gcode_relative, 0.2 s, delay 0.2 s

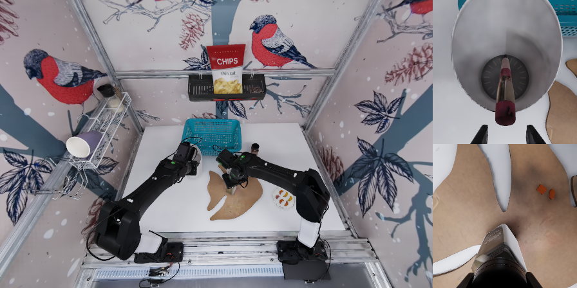R 280 -19 107, 20 7 -98, 40 -92 1, 42. L 342 193 155, 57 -2 -82, -4 -100 0, 33. Camera -118 60 891, 63 -1 -77, -1 -100 0

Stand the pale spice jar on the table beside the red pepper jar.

T1 G91 G1 X10.0 Y-20.1 Z5.0 A0.0 B0.0 C0.2 S0.0
T2 G91 G1 X0.0 Y0.0 Z0.0 A0.0 B0.0 C0.0 S32.8
